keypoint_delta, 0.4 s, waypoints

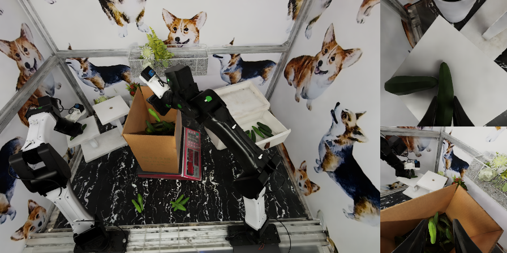R -136 412 492, -71 39 59, 55 -20 81, 38. L -555 674 547, -4 90 43, 95 17 -26, 22. Camera 854, 0 76 65, 100 1 0

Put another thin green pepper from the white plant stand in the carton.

R616504515515528498533543498 L604376463493480539502476535
